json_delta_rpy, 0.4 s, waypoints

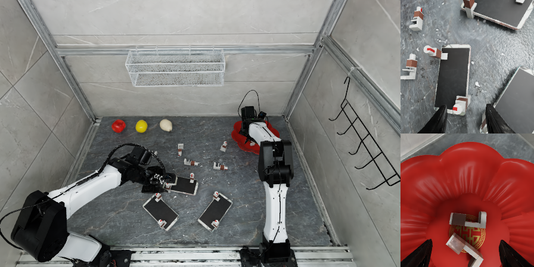R 560 -345 53, 46 -37 -81, -63 -78 0, 79. L 254 86 103, 9 -58 -81, -97 12 -20, 44. Camera -122 -57 879, 65 0 -76, -1 -100 0

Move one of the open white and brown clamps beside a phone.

{"right": {"position": {"x": -48.2, "y": 82.2, "z": 46.9}, "rotation": {"roll": 5.7, "pitch": 5.7, "yaw": 44.2}, "grip": 0.65}, "left": {"position": {"x": -51.1, "y": -82.4, "z": 12.6}, "rotation": {"roll": -13.0, "pitch": 0.0, "yaw": 26.9}}}
